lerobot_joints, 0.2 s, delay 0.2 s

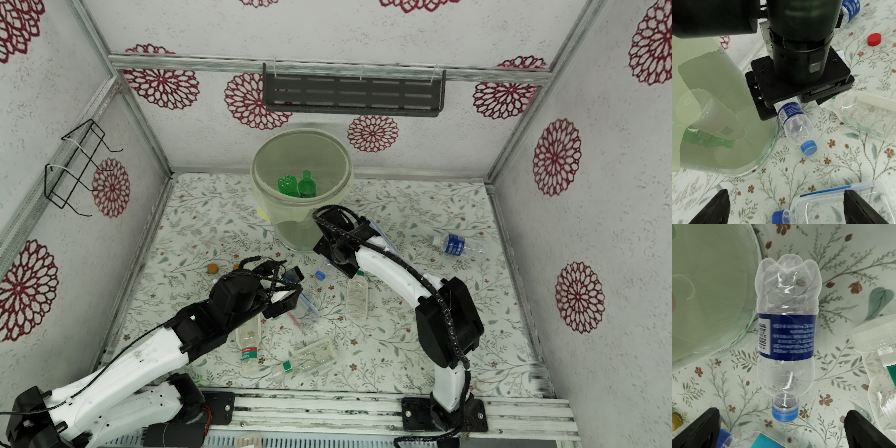R joints 38 112 90 -47 5 71, 368 -32 108, 37 16 -92, -48 -81 -34, 78. L joints -46 58 41 -12 -6 26, 251 74 215, 69 -55 -47, -72 -53 -44, 69. Camera -92 -26 956, 56 0 -83, 2 -100 2
{"right_j1.pos": 38.3, "right_j2.pos": 111.8, "right_j3.pos": 89.8, "right_j4.pos": -46.6, "right_j5.pos": 4.8, "right_j6.pos": 71.0, "right_grip.pos": 83, "left_j1.pos": -45.7, "left_j2.pos": 58.2, "left_j3.pos": 41.4, "left_j4.pos": -12.3, "left_j5.pos": -6.1, "left_j6.pos": 26.0, "left_grip.pos": 74}

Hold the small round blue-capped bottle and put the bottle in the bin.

{"right_j1.pos": 38.3, "right_j2.pos": 111.8, "right_j3.pos": 89.8, "right_j4.pos": -46.7, "right_j5.pos": 4.8, "right_j6.pos": 71.0, "right_grip.pos": 82, "left_j1.pos": -45.8, "left_j2.pos": 57.2, "left_j3.pos": 41.5, "left_j4.pos": -7.2, "left_j5.pos": -5.2, "left_j6.pos": 27.6, "left_grip.pos": 75}
